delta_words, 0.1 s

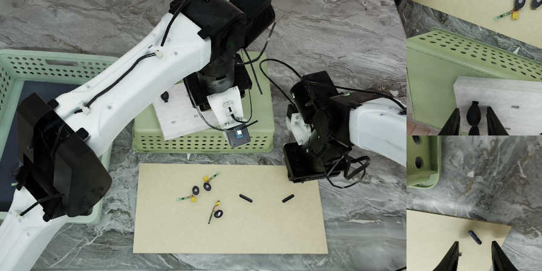R 233 685 254, 0 100 -1, 98 0 19, 39. L 62 588 354, 13 99 10, -94 16 -32, 31. Camera 712, 5 90 44, 100 -6 0

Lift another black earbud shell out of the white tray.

R right 1 down 5 away 2 cw 1 L left 2 up 1 away 1 tipaway 0 open 1
